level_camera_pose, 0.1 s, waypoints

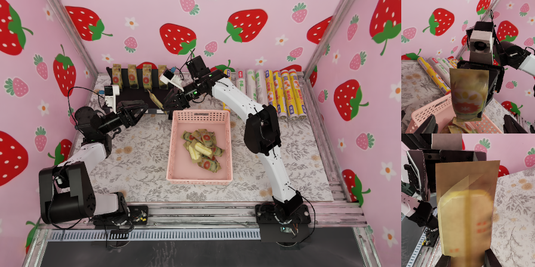R -143 654 513, -89 27 -37, -21 48 85, 32. L -215 626 494, 84 -5 54, 43 -55 -72, 66. Camera 889, -1 86 51, 100 1 0
R464664378411527463479548585032 L446656373584495554543445428066

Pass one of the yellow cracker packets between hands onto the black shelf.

R464664378411526462478549584030 L446656373584495554543446428065
